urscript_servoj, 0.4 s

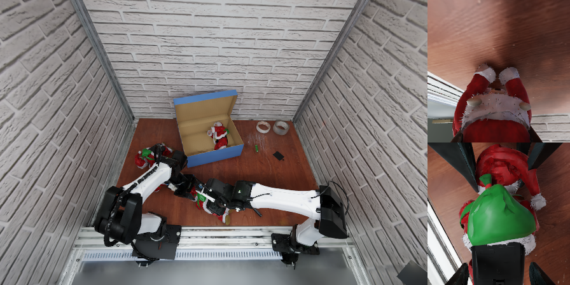R joints 75 96 73 -42 7 4, 125 71 124, 22 35 -91, 93 -37 8, 59. L joints -15 74 43 -58 35 -91, 163 161 91, -13 -56 -82, 97 -24 1, 46. Camera -135 83 886, 61 1 -79, 7 -100 4
servoj([1.3094, 1.6730, 1.2659, -0.7397, 0.1231, 0.0648]) # right
rq_move(93) # right
servoj([-0.2559, 1.2981, 0.7569, -1.0079, 0.6038, -1.5938]) # left
rq_move(129) # left

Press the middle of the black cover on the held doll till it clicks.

servoj([1.3099, 1.7061, 1.2963, -0.7743, 0.1261, 0.0749]) # right
rq_move(127) # right
rq_move(138) # left
